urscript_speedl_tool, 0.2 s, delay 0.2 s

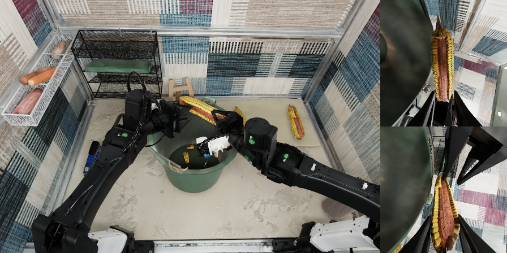R 88 541 458, -51 18 84, -20 -98 9, 47. L -1 540 479, 77 29 57, 7 -93 37, 32. Camera 885, 1 79 62, 100 -1 0

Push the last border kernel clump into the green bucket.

speedl(in_tool([0.000, 0.000, 0.000, 0.00, 0.00, 0.00]), a=5) # right
rq_move(247) # right
speedl(in_tool([-0.003, 0.004, -0.005, -0.02, -0.01, 0.02]), a=5) # left
rq_move(167) # left
